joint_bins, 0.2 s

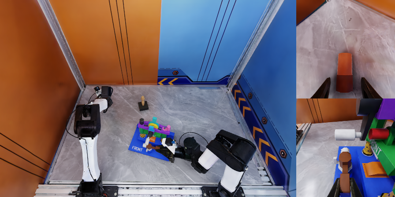R joints 43 105 15 73 -30 -8, 204 1 67, 27 93 -25, 96 -28 1, 14. L joints 2 133 92 -10 -24 -26, 564 388 27, 57 43 -70, 60 -80 0, 52. Camera -135 49 872, 66 1 -75, 1 -100 -1

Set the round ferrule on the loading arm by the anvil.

128 128 128 128 128 128 0 128 129 131 124 128 127 146
